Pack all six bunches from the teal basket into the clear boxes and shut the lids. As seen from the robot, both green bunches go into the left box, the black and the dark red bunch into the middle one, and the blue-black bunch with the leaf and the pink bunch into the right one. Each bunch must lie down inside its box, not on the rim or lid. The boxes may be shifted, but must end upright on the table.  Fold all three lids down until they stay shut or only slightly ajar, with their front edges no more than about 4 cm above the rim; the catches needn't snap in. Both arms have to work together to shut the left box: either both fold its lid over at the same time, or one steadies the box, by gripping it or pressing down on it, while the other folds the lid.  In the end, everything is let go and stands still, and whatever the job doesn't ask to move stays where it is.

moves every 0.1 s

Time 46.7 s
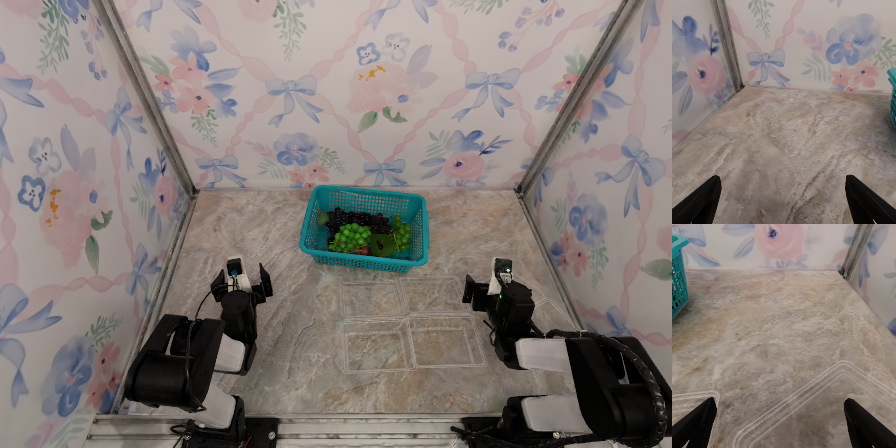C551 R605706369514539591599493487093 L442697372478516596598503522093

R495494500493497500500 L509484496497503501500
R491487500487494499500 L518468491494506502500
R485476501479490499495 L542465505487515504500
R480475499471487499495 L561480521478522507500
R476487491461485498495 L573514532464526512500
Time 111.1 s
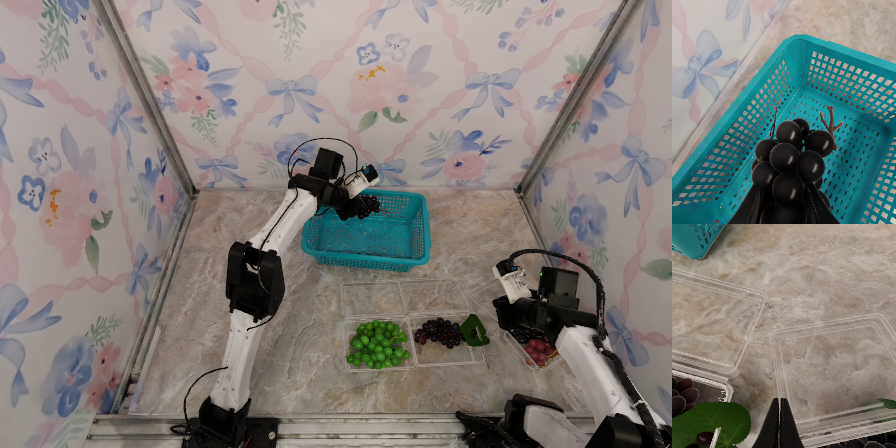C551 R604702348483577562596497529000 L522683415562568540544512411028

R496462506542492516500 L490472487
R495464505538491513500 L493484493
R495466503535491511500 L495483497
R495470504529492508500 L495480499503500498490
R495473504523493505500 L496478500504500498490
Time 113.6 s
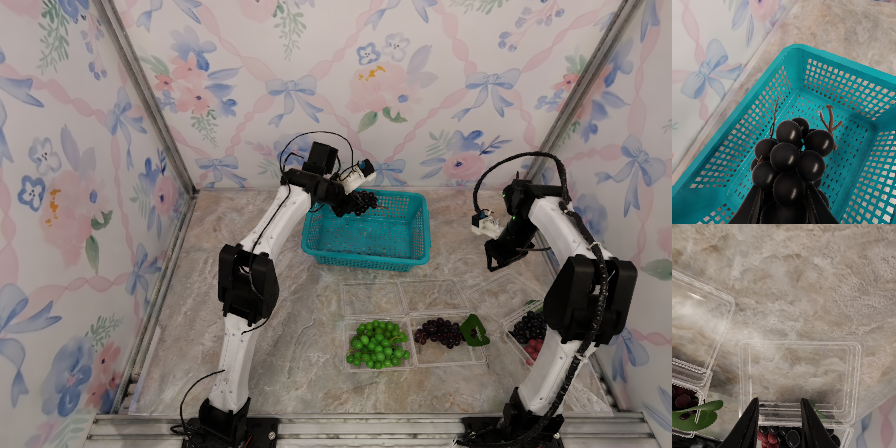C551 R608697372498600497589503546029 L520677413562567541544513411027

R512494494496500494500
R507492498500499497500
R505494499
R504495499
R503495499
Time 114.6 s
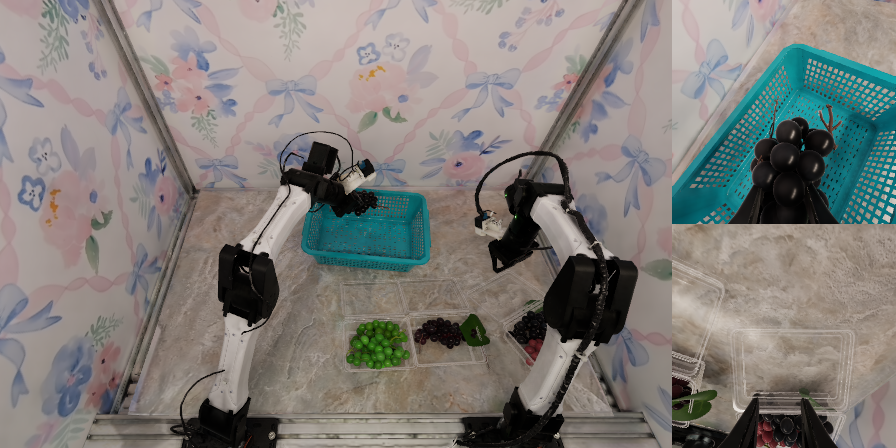C551 R611696371502600494589501546029 L520677413562567541544513411027

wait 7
L510501484498501501490
L519501468497502502490
L533501444495503503490
L543492427496503504490
L546481422498502503490
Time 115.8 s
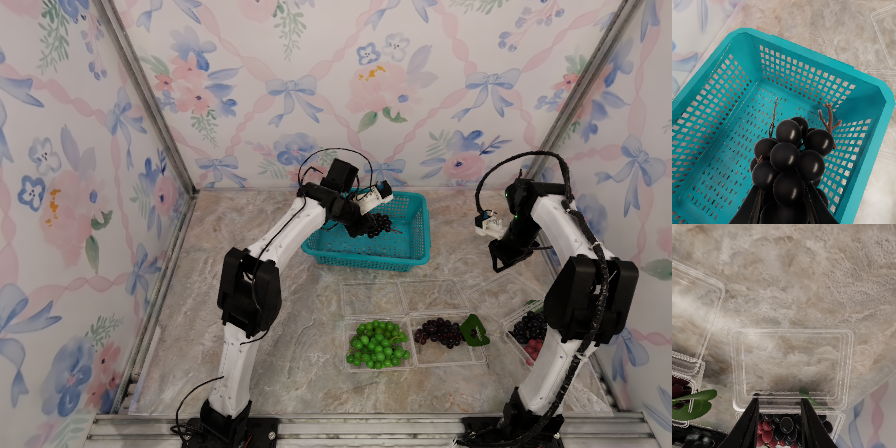C551 R611696371502600495589501546029 L531682395561573530537507407026

L544477425499500503490
L539483429498498503490
L536492431496497505490
L535498430495496506490
L534500428494496507490
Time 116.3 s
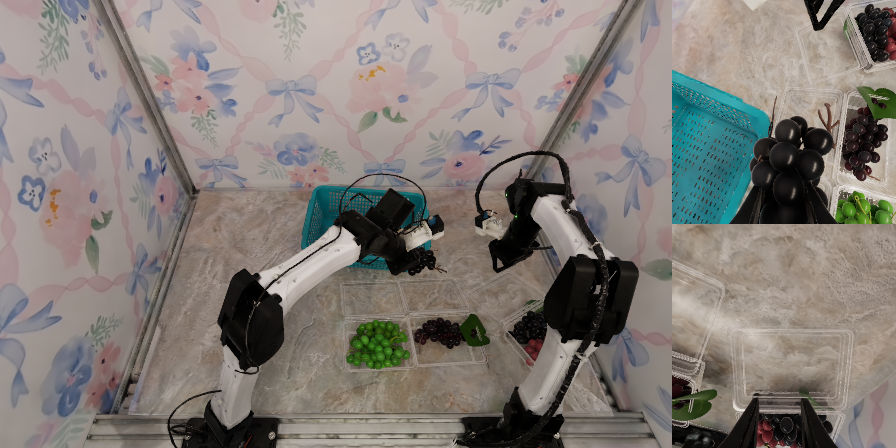C551 R611696371502600495589501546029 L553677363561576522529505404025

L532507427494496507490
L529513429494495507476
L526528435495494507477
L523542442496494506477
L518556457498493505490
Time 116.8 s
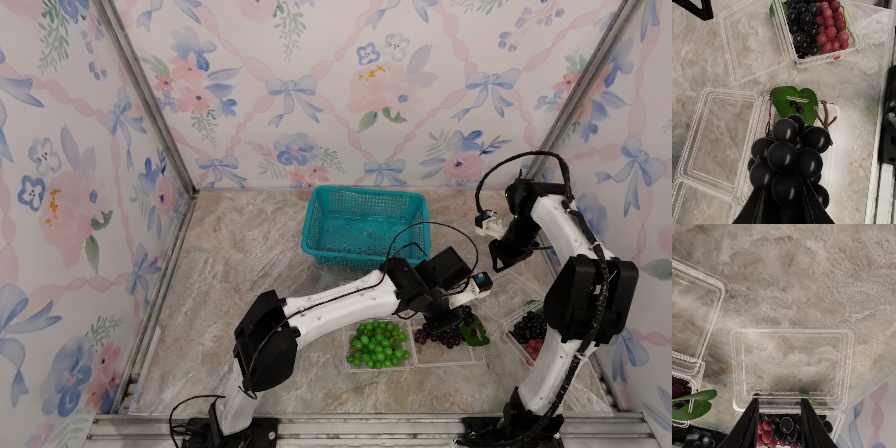C551 R611696371502600495589501546029 L569686331556582513524500403023

L516563472500493503490
L511560490501492501490
L508557501502493500490
L503550508502493500490
L503545509503494499490
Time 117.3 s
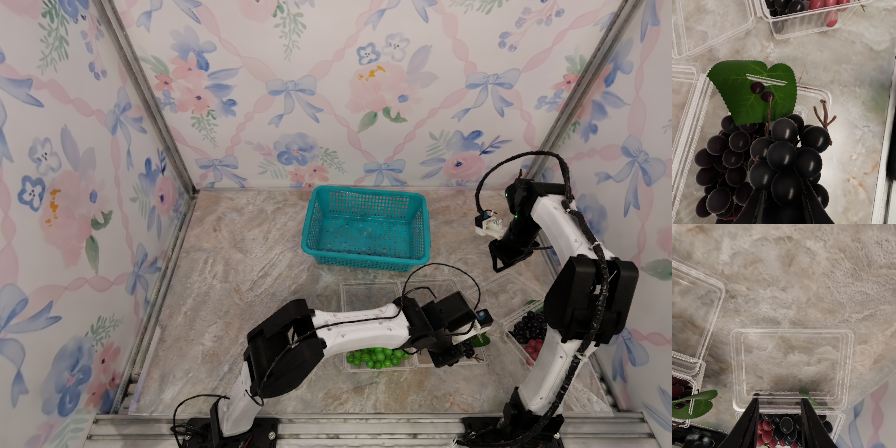C551 R611696371502600495589501546029 L573705323555582513525498403023

L501534508502495500490
L495533506501496504490
L491532505500496507540
L488531504500496508540
L486528505499496509540
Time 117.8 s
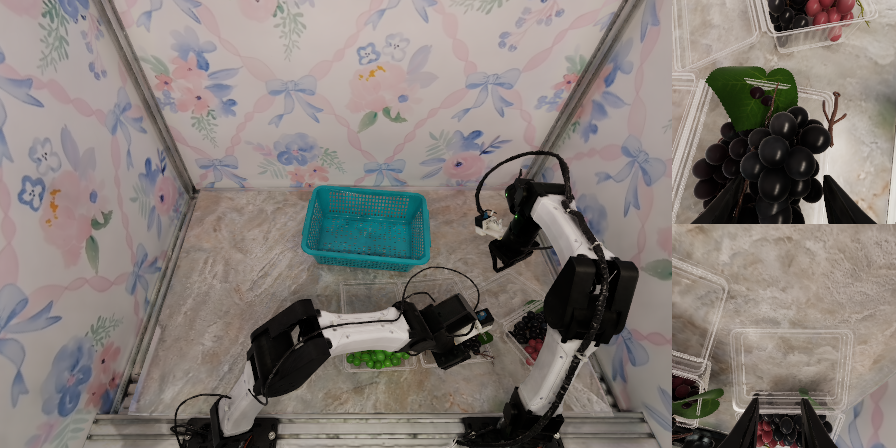C551 R611696371502600495589501546029 L575707325559579515526499404062

L487519506500496507520
L488511506500497507514
L488506505500497507505
R493508493496501496500 L488487506500497507500
R487516486492501492500 L489469506500496505500
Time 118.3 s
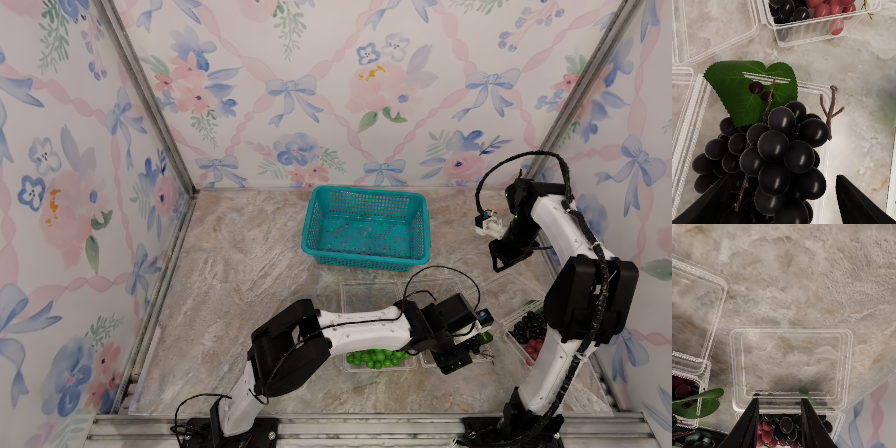C551 R611696370504600494589499546029 L575706324557581515527499404079

R478529474486502486500 L476454511501497504493
R468540465482502482500 L460447514501497503494
R471541465482504481500 L434458522501499503483
R479540469484505482500 L419471526501500501486
R493541477488506486505 L407493525501502503478
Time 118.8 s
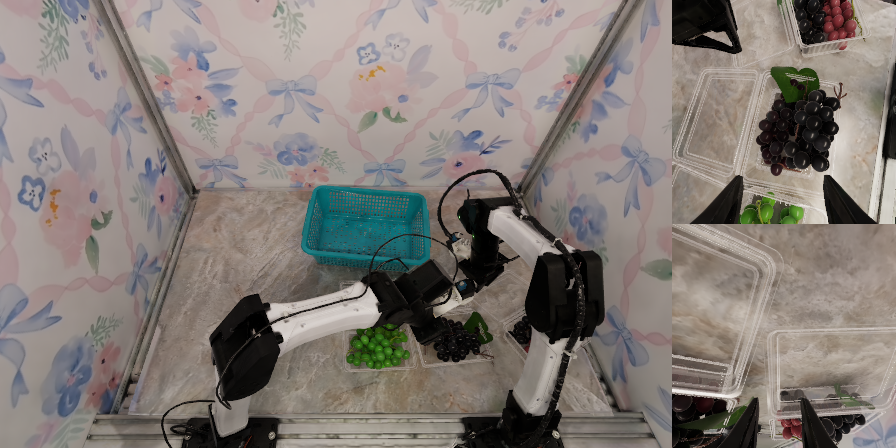C551 R598707361521595479587491548030 L558688333558579518529500404056

R502541481490505490505 L408506522500504503485
R507540486494504494500 L414507520500506502478
R506539489495502496500 L417503518501508500486
R505530491496501497500 L418500517501509499479
R504522493496501497500 L418501514501510499486
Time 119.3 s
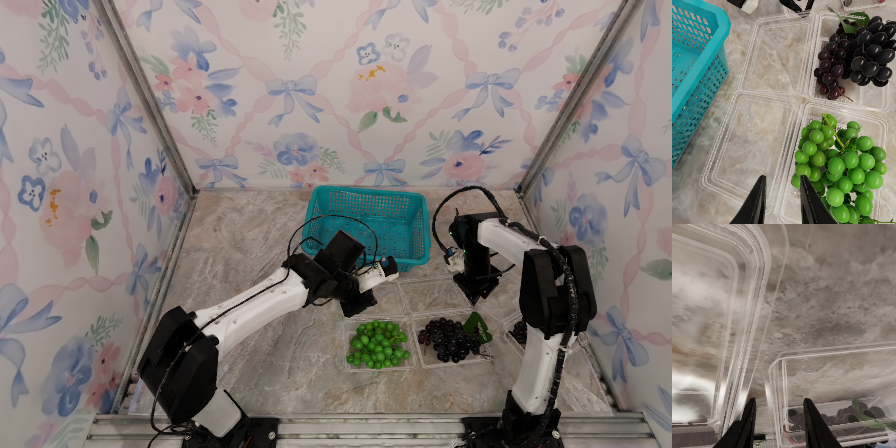C551 R599717358526593475588488546033 L525688345559579519530501405025

R502516493495501498500 L419506511500510498481
R502514491494501498500 L420511507499511497488
R502513489494501498466 L442529499499511491489
R502513489494501498466 L465544492501512484500
R501511490494501499486 L491558485503511478500
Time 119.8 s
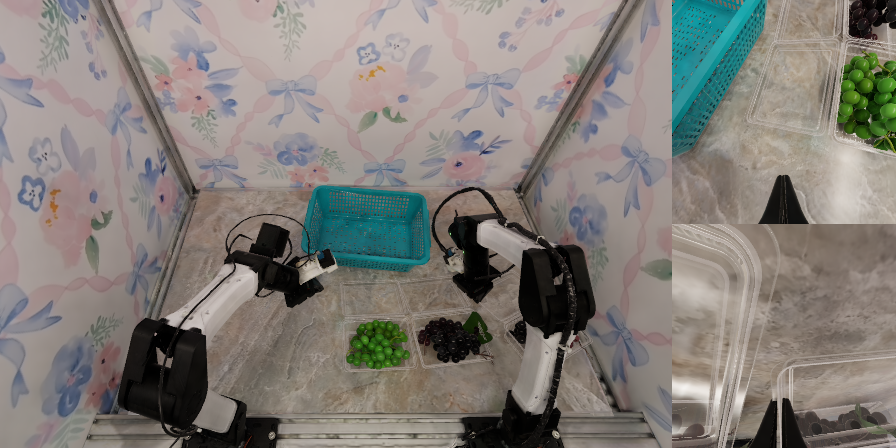C551 R600718358526593476588487545002 L495697354567572518526499404000

R501509491495501499500 L507557489506509473500
R501509491495501499500 L513548498508506473500
R501509491495501499500 L513536504510504475500
R501509491495501499498 L511513507510502482500
R501509491495501499498 L507498507508501488500
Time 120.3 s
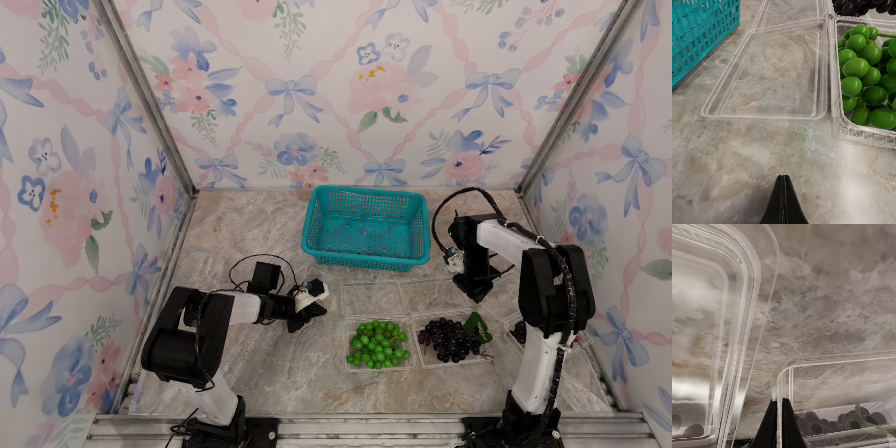C551 R600718358526593476588487545002 L497717351583553516520498402000

R501509491495501499498 L504491505505501493500
R501509491495501499498 L501496499500500496500
R501509491495501499498 L499501495497500497500
R501509491495501499498 L499503494496500498500
R501509491495501499498 L498504493496500499500
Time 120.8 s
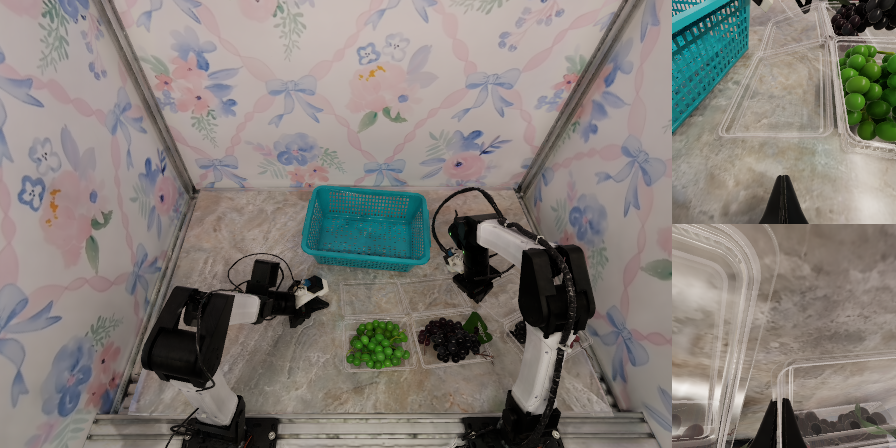C551 R600718358526593476588487545002 L498714353586547519519503402000

R501509491495501499498 L499506493496500500500
R501509491495501499498 L499506494496500500500
R501509491495501499498 L499504496497500500500
R501509491495501499498 L499503498
R501509491495501499498 L499503498
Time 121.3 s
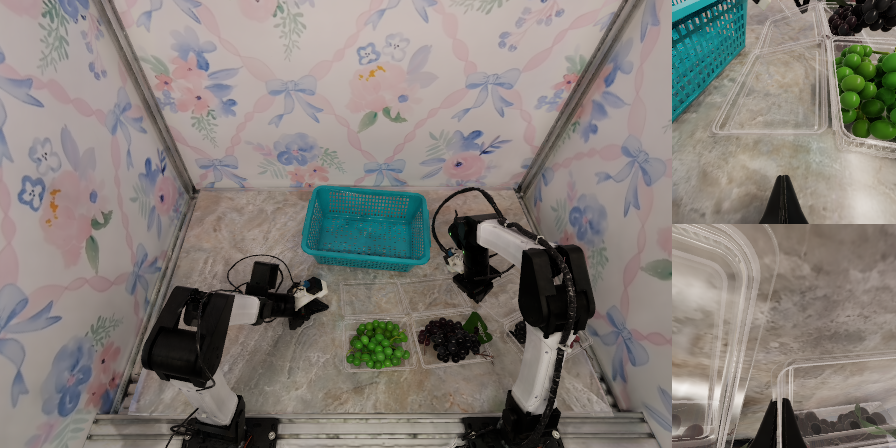C551 R600718358526593476588487545002 L498714352586547518519501402000

R501509491495501499498 L499503498
R501509491495501499498 L500502499
R500509491495501499498
R500509491495501499498
R500509491495501499498
R501509491495501499498
R499497497505500503498
R498486504515500507498
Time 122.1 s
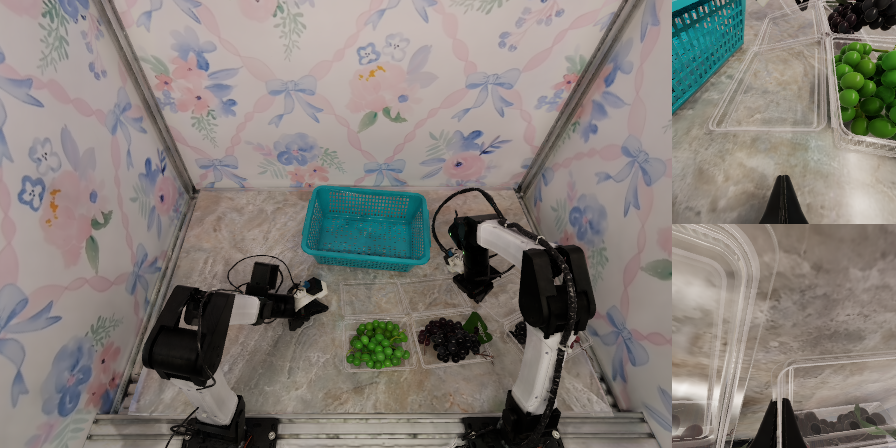C551 R600718357527594477588486545002 L498715352586548517520499402000

R498478505523500512498
R496470511529500516498
R495465514534499518498
R494463514536498518498
R494462511538497519498
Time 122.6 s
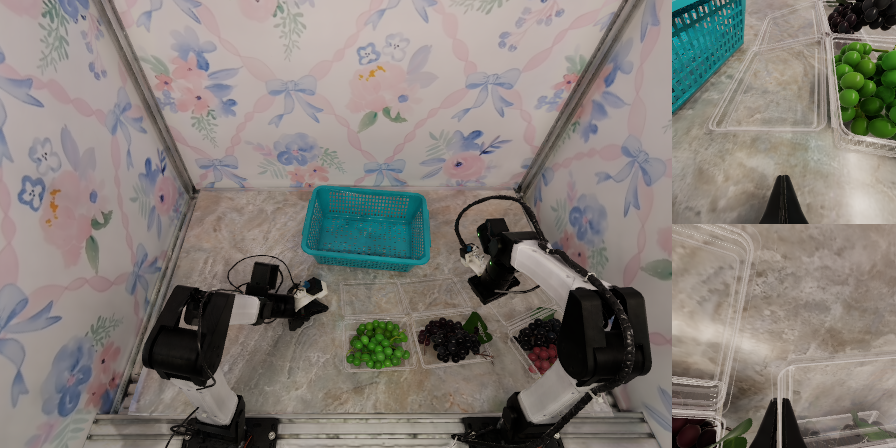C551 R602709356510599508592487537002 L498715352586548517520499402000

R495461510539496519498
R495461508540496520498
R495460509541495520498
R495460507542494520498
R494460505542493519498
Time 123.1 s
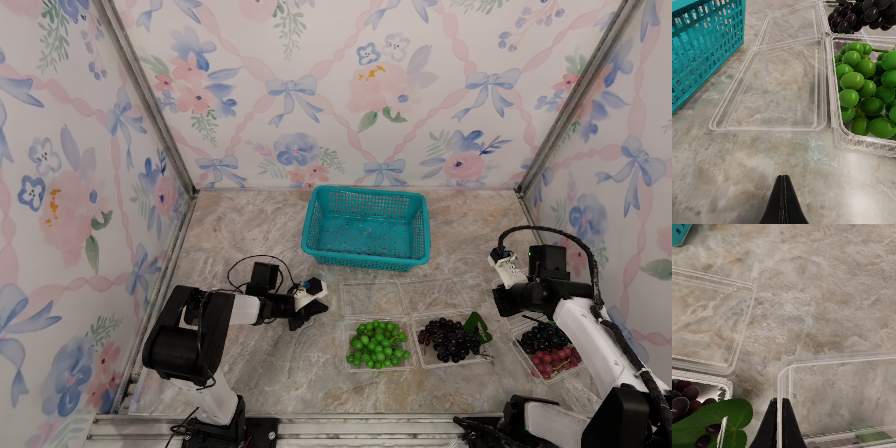C551 R605698352492586551596492529002 L498715352586548517520499402000

R493464502540492519498
R493466500539491518498
R493468499537491517498
R492470496536491516498
R491473495533490514498
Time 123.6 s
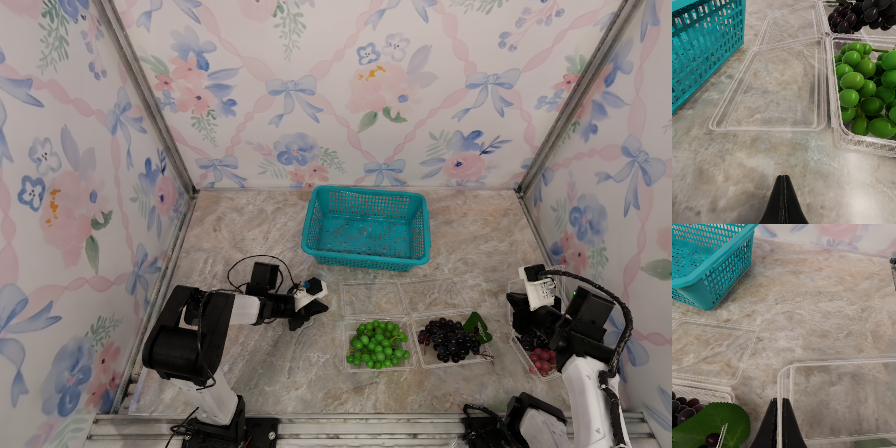C551 R608692348480554582597498524002 L498715352586548517520499402000

R490473494531490513498
R490475495527490511498
R489476495524490510498
R489478496520491507498
R488479497516491506498
